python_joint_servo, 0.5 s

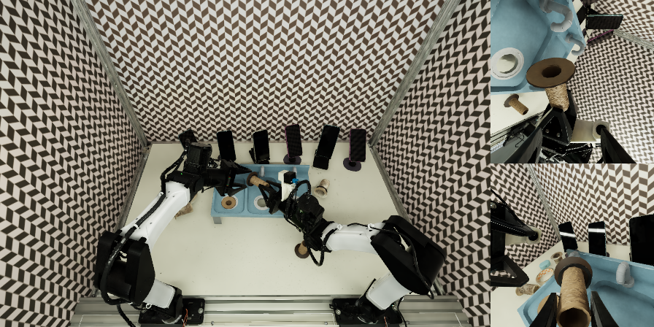R joints 42 93 36 56 2 17, 343 4 204, 76 65 -2, 62 -73 -30, 28. L joints -17 86 68 -23 47 -80, 345 72 246, 28 -85 -44, 49 -27 83, 54. Camera -117 67 892, 63 1 -78, 0 -100 -1
right.servo_j([0.740, 1.627, 0.632, 0.984, 0.029, 0.300])
right.gripper.move(0.028)
left.servo_j([-0.299, 1.492, 1.194, -0.400, 0.817, -1.393])
left.gripper.move(0.054)

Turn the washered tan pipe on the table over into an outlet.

right.servo_j([0.740, 1.619, 0.619, 1.078, 0.019, 0.284])
right.gripper.move(0.010)
left.servo_j([-0.299, 1.492, 1.194, -0.404, 0.818, -1.393])
